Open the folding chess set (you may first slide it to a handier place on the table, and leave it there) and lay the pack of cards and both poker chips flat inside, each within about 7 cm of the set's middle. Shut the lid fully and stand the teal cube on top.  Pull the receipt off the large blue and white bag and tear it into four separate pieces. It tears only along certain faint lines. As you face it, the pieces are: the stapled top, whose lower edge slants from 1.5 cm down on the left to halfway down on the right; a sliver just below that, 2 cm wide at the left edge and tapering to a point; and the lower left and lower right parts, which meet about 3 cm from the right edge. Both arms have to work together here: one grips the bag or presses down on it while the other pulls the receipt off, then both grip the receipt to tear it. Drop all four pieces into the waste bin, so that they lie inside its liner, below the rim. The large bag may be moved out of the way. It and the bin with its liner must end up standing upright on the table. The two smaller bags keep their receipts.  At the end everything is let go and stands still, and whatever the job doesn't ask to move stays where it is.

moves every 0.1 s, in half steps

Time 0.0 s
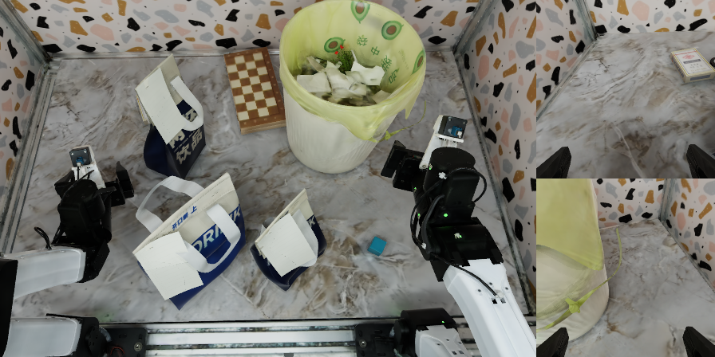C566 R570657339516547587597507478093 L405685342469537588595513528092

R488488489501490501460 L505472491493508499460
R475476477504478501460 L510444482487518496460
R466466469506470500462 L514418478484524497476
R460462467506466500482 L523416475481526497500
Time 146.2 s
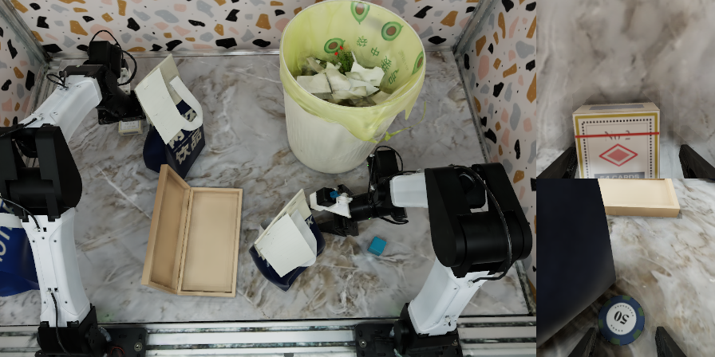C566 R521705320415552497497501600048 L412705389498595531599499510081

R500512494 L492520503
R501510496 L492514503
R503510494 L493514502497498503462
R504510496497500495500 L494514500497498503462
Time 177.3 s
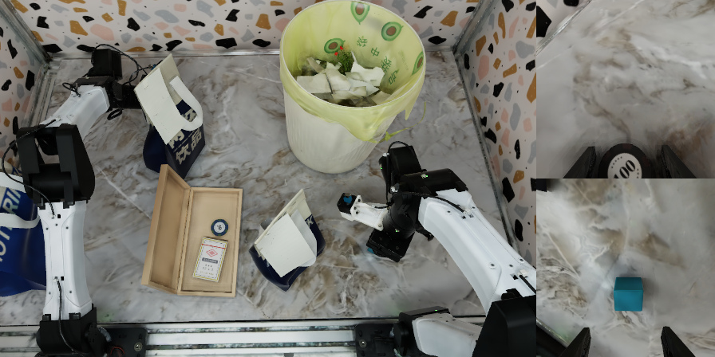C566 R557692304499600497550503586058 L441705402576556534540501408052

R513512501503506494500 L474520490495496512500
R511506499503504494500 L474520490495496512500
R511506499501504496500 L474520490495496512500
R511506497501504496500 L475518491495496512500
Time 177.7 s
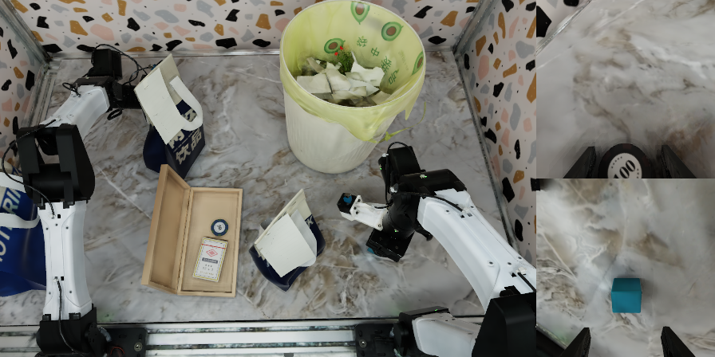C566 R557693304500600497551502586058 L441705402576556534540501408052

R510504498501504496500 L474520490495496512500
R508504497 L474520490495496512500
R506500500 L474520490495496512500
R503500500 L474520490495496512500
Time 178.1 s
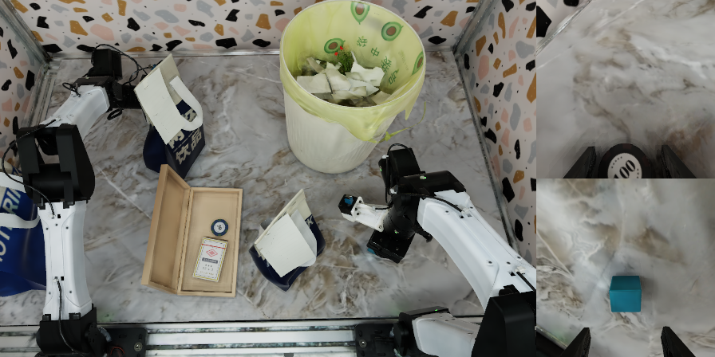C566 R558693304501600497552502585058 L441705402576556534540501408052

L474520490495496512500
L474520490493496510500
L474520490495496512500
L474520490495496512500
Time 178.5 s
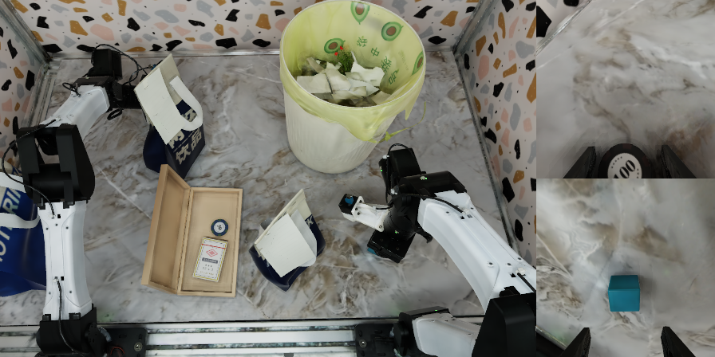C566 R559693304502600498552501585058 L441705402576556534540501408052

L474520490495496512500
L474520490495496512500
L475520491495496512500
R492514503500498500500 L477502496498496509500
R484528509500494500500 L479484503500498506500
R484538509 L480486501500498506500
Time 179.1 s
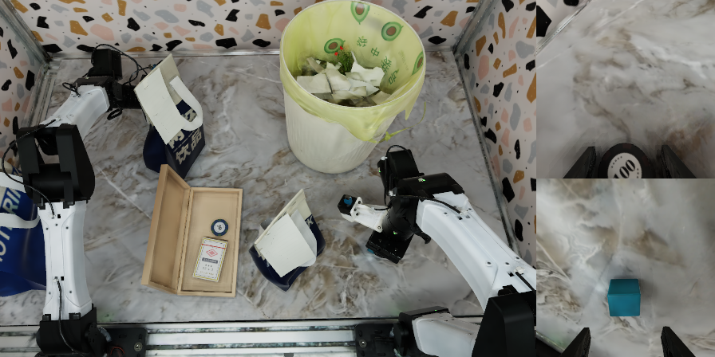C566 R558695304502600498552501586058 L441705402575556534540501408052

R485542511 L482486502500498506500
R489540509 L482488502
R492536509 L483486504
R493534510 L483490504
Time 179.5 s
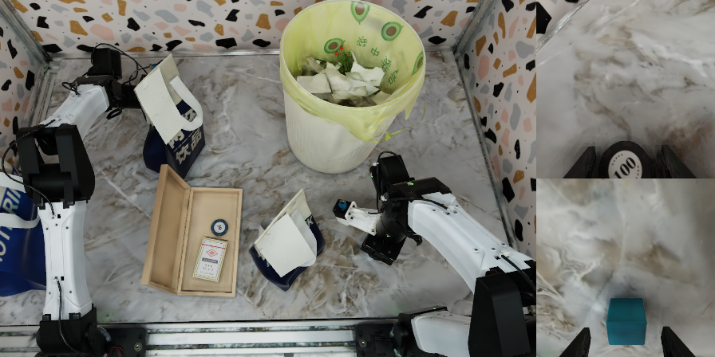C566 R557701304502600498551501586058 L441705402575557534541501409052

R495532509 L483492504
R496526507 L486494504
R496516504 L487498502502498504500
R496510504 L486504501
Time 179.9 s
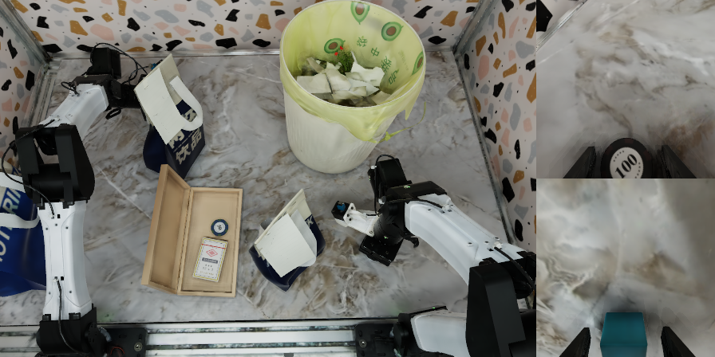C566 R557704305502600499551500586058 L440705402574558534541501409052

R495506503 L486504501500498503500
R497506500 L487510496497498503500
R497506497 L487516494496498504500
R497506497 L486518495496498504500
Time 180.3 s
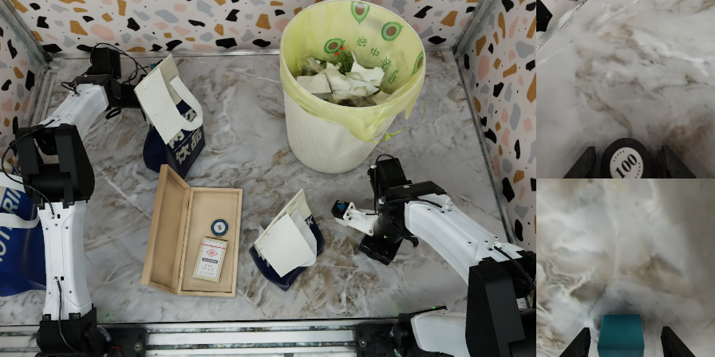C566 R557704305501600499551500586058 L440705402574558534541501409052

R497506497497498500461 L486516495
R499504499499498501461 L486516495
R500502500500498500480 L486516495
R499500499500498500490 L486516495
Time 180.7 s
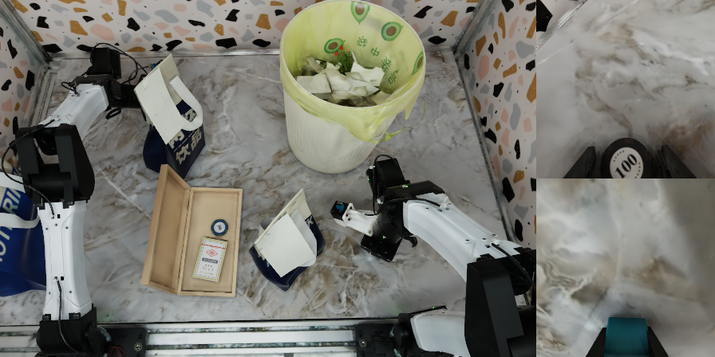C566 R556705305502600498551501586029 L440705402574558534541501409052

R500500500500500500490 L486516495
R500500500500500500490 L487516496
L487516496
L487516496
L487516496
L486516495
L487516496
L487516496
L487516496
L486516495
R500486500 L486516495499498499500
R500472500 L483516495500498494500
R500450500 L481516494502498491500
R497434503 L481516494502498491500
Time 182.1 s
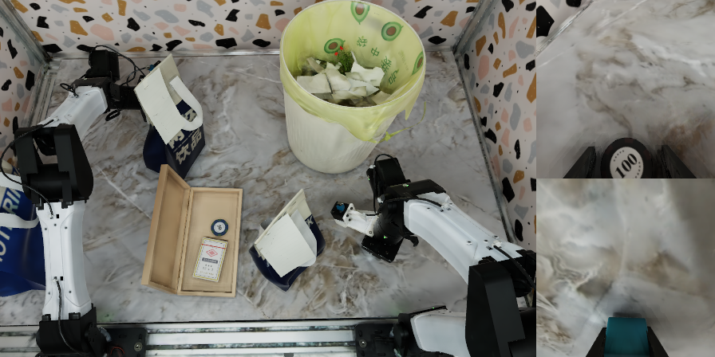C566 R556702305502600497551501586029 L440705402577553534540501408052

R497428506 L481516494500496494500
R500448500 L481516494
R501458493 L481516494497496503500
R501460493 L481516494496496504500
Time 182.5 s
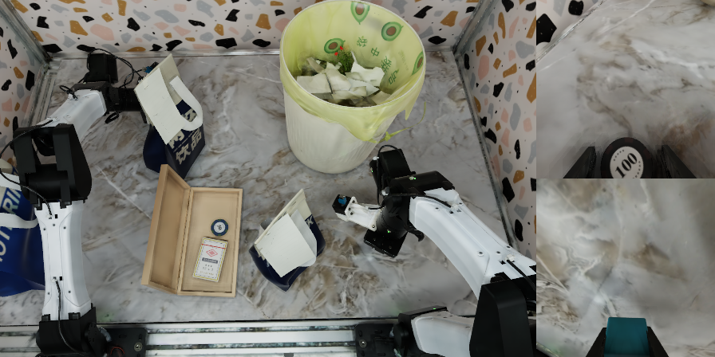C566 R556696305502600498550501586029 L440705402580550535540501408052

R500456500 L481516494495494506500
R500456503 L481516494495494506500
R500460500 L481516494495494506500
R500464500 L481516494495494506500
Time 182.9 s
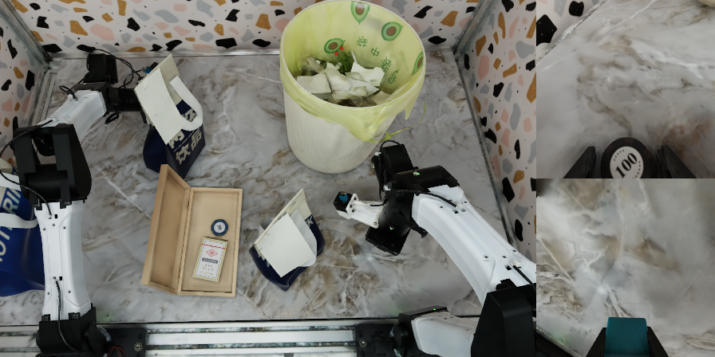C566 R556692305502600497550501586029 L440705402580549535540501408052

R500464500 L481516494493494507500
R499464501 L481516494495494509500
R500468503 L481516494495494509500
R500474503 L481516494495494509500
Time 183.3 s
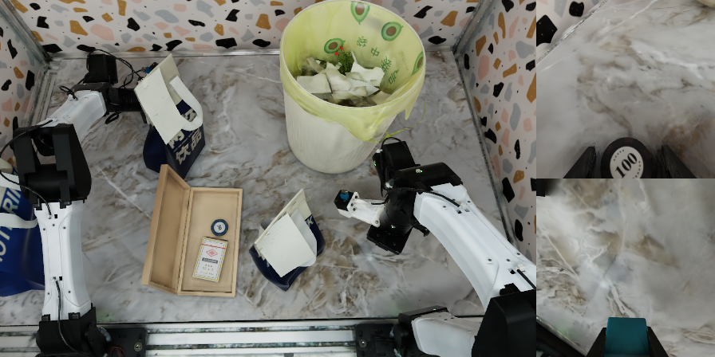C566 R556690305502600497550502586029 L440705402580549535540501408052

R499478504 L481516494495494509493
R499480504 L481516494495496509493
R499480504 L481518494495496509495
R499480504 L484516494493496507500
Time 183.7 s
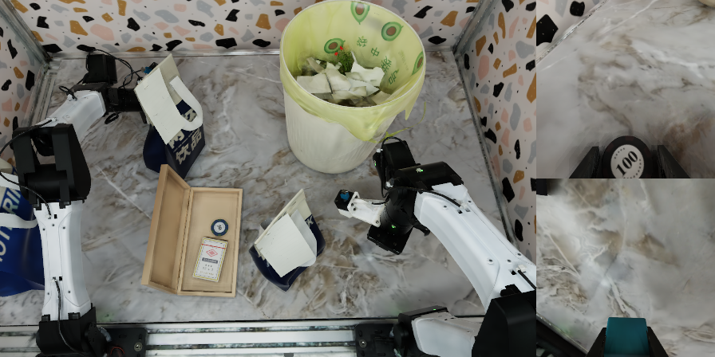C566 R556689305502600497550502586029 L440705402580549535540501408045

R499482504 L484516494493496507500
R499488501 L484516494495496509500
L484516494495496509494
L484516494493496507494
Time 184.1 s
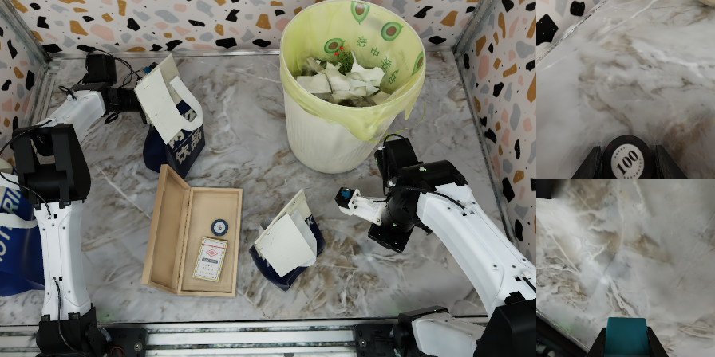C566 R556687305502600498550501586029 L439705402580549535540501408042

L486516495493496507500
L487516494493496507500
L487516494493496507500
L487516494493496507500
L487516494493496507493
L487516494493496507493
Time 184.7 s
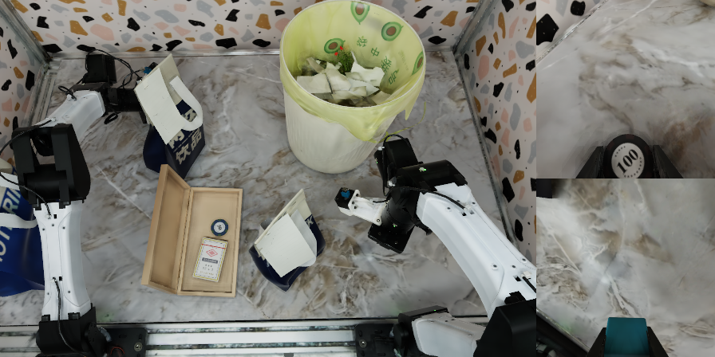C566 R556687305502600498550501586029 L439705402580549535540501408038

L487516494493496507495
L487516494493496507495
L487516494493496507495
L487516494493496507505
L487516494493496507500
L487516494493496507500
L487516494493496507500
L487516494493496507500
L487516494493496507500
L487516494493496507500
L487516494493496507500
L493502496496496504500
L496490499497498503500
L490474499
L484456499
L470414503493488502500
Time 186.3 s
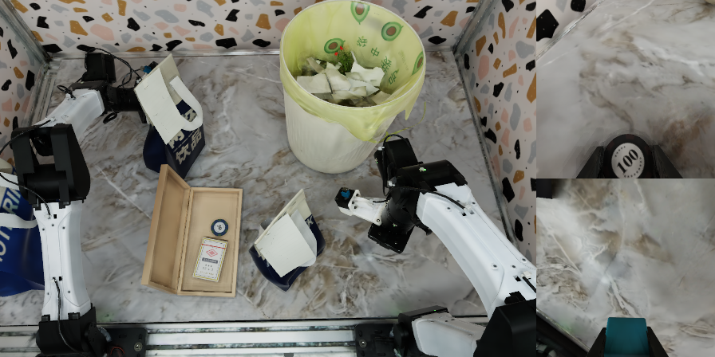C566 R556687305502600498550501586029 L438705401578551535541499409038

L458374508492480500500
L451330510492472500500
L467336513501478499500
L490348518514490496500
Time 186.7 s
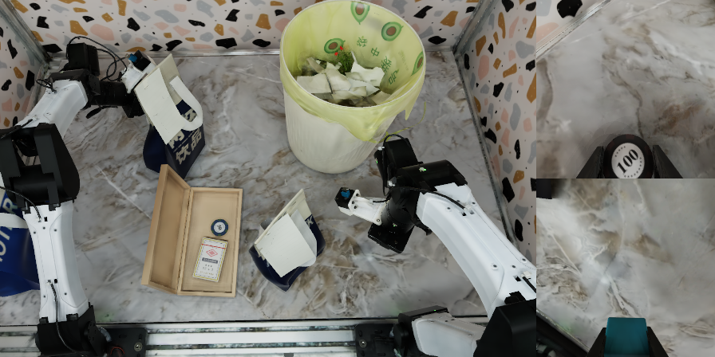C566 R556687305502600498550501586029 L430699400572559537552489416038

L494332516515488495500
L491316508511480494500
L495328506512484495500
L500342508518492495500
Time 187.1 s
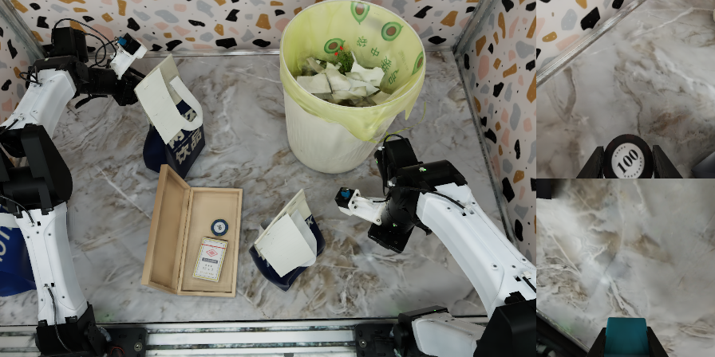C566 R556687305502600498550501586029 L427685401567561542561487422038

L496332504518488495500
L491320495512480495500
L494332492514484494500
L500342497521490495500
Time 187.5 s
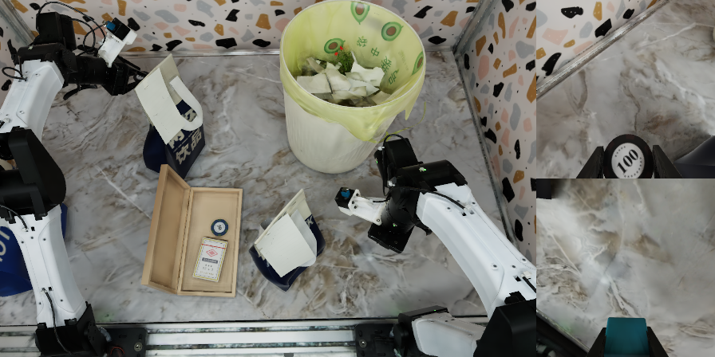C566 R556687305502600498550501586029 L425676400563563545567485428038

L500326494522486496500
L503356494520490496500
L505326480520484496500
L509338484522490496500
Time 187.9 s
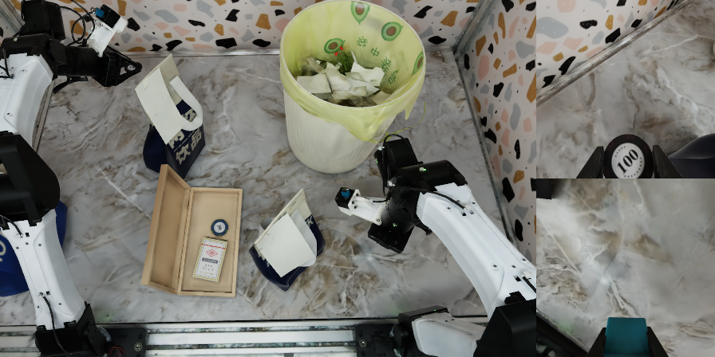C566 R556687305502600498550501586029 L423665398558564550574485434038

L513356488522494496500
L516340479521490495500
L522324461517480496500
L521332462520484496500
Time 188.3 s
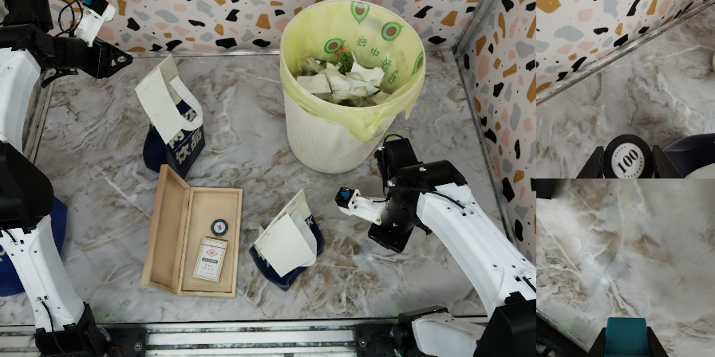C566 R556687305502600498550501586029 L422658396553566553579484441038

L525344472525492496500
L530342460522490496500
L538350440514482494500
L538366445512486495500
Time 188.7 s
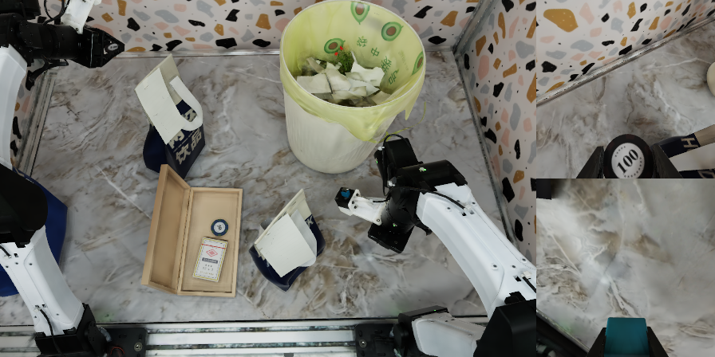C566 R556687305502600498550501586029 L423642391545566560586486450038

L547340427517482493500
L535366448519488493500
L544374427514482494500
L557376406509476492500
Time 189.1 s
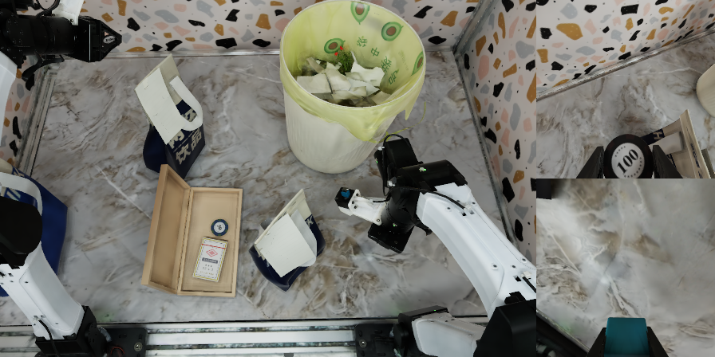C566 R556687305502600498550501586029 L427631382539567564590487459038

L551394419508482491500
L551398422511484491500
L544414424509484490500
L546432415505480491500
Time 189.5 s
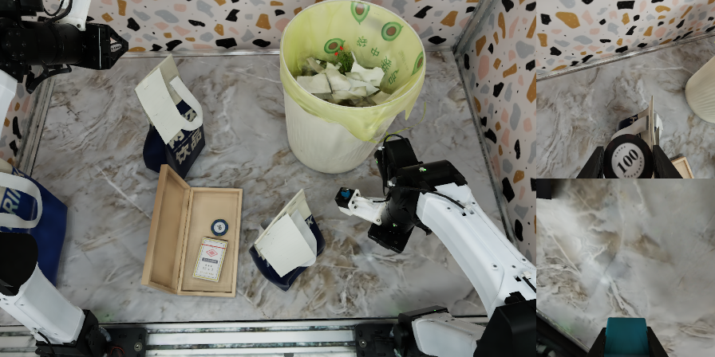C566 R556687305502600498550501586029 L434625371532570564594485469038

L544432430508486491500
L546436428509486490500
L543446428508484491500
L546462418504482490500
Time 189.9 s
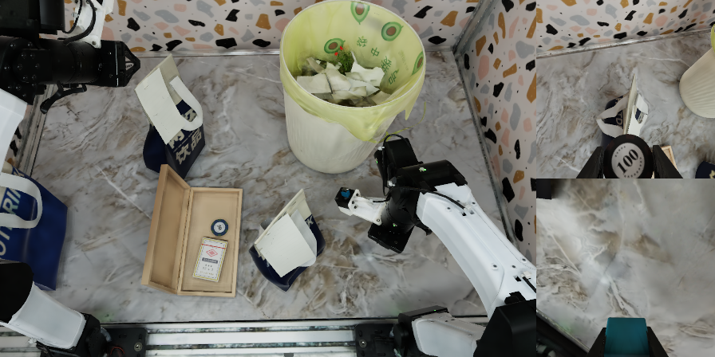C566 R556687305502600498550501586029 L439624362527573563596484477038

L542454432507488490500
L538462437507488490500
L535474437505486491500
L540492428502484491500
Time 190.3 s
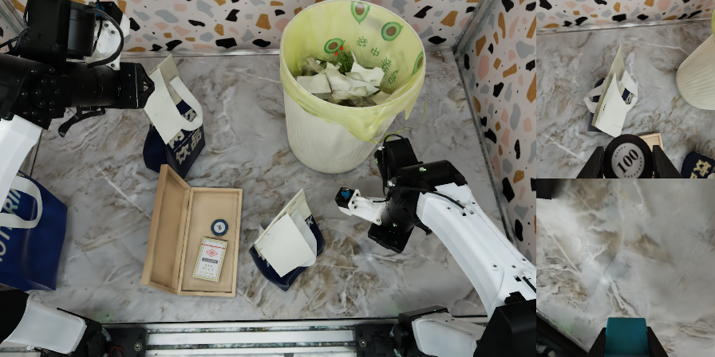C566 R556687305502600498550501586029 L446628352522577559597484484038

L538480443505488491500
L531482450508486491500
L530490454507486493500
L532506446505484494500
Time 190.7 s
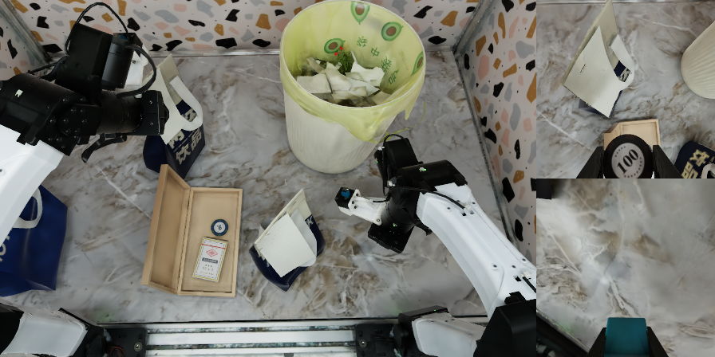C566 R556687305502600498550501586029 L451635343516582554599487491038

L533490457508488491500
L529494464511486491500
L526500467512486492500
L529516462510484495500
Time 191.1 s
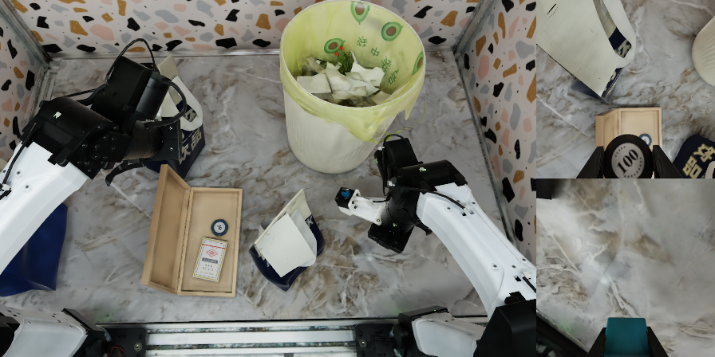C566 R556687305502600498550501586029 L455645335507587549600493498038

L532498473511488491500
L530500481514486491500
L529510486515484492500
L530532478512482495500
